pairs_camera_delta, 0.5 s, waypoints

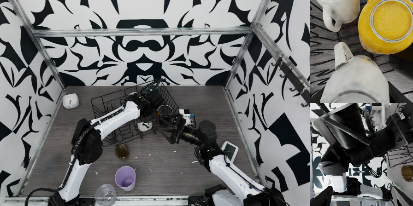R 32 90 723, -91 -32 26, -1 64 77, 95. L -57 84 922, -7 26 96, 99 -9 10, 78. Camera 889, 0 -63 -78

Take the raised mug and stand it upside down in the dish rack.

R: rotation rx=+0.3 ry=+0.0 rz=-0.2 grip=+1 | L: position x=+2 y=+9 z=+12 rotation rx=+0.6 ry=+0.8 rz=-0.9 grip=-41
